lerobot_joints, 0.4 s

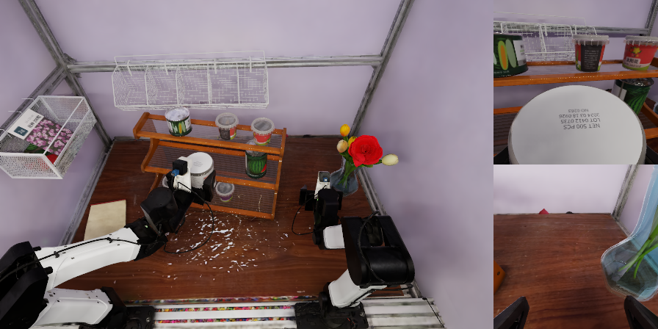R joints 0 88 20 48 10 0, 383 -331 105, 93 -16 -34, -15 -99 7, 92. L joints -44 74 36 38 -23 -1, 338 66 275, 93 -37 -2, -37 -93 2, 82. Camera -143 -65 871, 65 -1 -76, -2 -100 0
{"right_j1.pos": 0.2, "right_j2.pos": 88.4, "right_j3.pos": 20.0, "right_j4.pos": 48.3, "right_j5.pos": 10.0, "right_j6.pos": -0.1, "right_grip.pos": 100, "left_j1.pos": -44.2, "left_j2.pos": 74.2, "left_j3.pos": 35.6, "left_j4.pos": 37.9, "left_j5.pos": -23.5, "left_j6.pos": -0.5, "left_grip.pos": 89}

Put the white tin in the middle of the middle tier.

{"right_j1.pos": 0.2, "right_j2.pos": 88.4, "right_j3.pos": 20.0, "right_j4.pos": 48.3, "right_j5.pos": 10.0, "right_j6.pos": -0.1, "right_grip.pos": 100, "left_j1.pos": -41.1, "left_j2.pos": 80.5, "left_j3.pos": 37.3, "left_j4.pos": 40.4, "left_j5.pos": -18.8, "left_j6.pos": 0.2, "left_grip.pos": 84}
